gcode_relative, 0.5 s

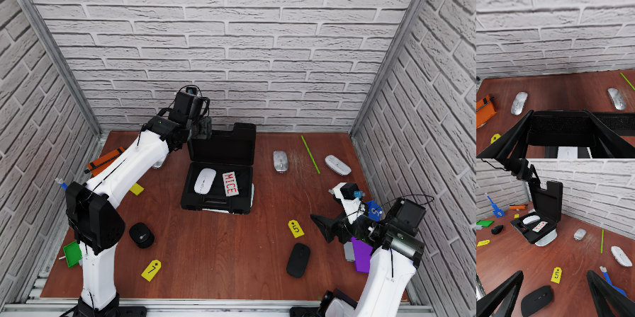R 232 -290 244, 72 56 -40, 61 -79 0, 91. L 522 87 271, 79 -5 -61, -7 -100 -1, 72. Camera -119 -43 881, 63 -1 -77, 0 -100 2

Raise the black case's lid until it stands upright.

T1 G91 G1 X0.0 Y0.0 Z0.0 A0.0 B0.0 C0.0 S92.2
T2 G91 G1 X0.6 Y0.0 Z-0.6 A-0.1 B-0.2 C0.2 S90.4
